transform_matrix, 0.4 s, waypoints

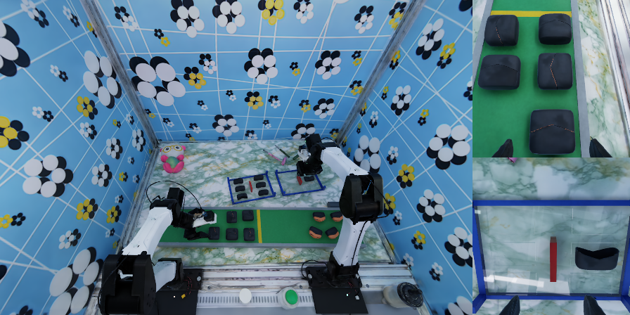R 432 -273 96, 21 3 -98, 14 -99 0, 51. L 163 181 106, -2 -71 -71, -100 1 1, 63. Camera -112 64 893, 63 0 -77, -1 -100 -1
right matrix: 0.968 0.138 0.208 0.432 0.135 -0.990 0.029 -0.273 0.210 0.000 -0.978 0.096; gripper: 0.051
left matrix: 0.000 -1.000 -0.018 0.163 -0.709 0.013 -0.705 0.181 0.705 0.013 -0.709 0.106; gripper: 0.063

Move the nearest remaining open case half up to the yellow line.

right matrix: 0.902 0.008 0.431 0.258 0.010 -1.000 -0.001 -0.301 0.431 0.006 -0.902 0.090; gripper: 0.066
left matrix: 0.001 -1.000 -0.019 0.163 -0.708 0.013 -0.706 0.181 0.706 0.014 -0.708 0.106
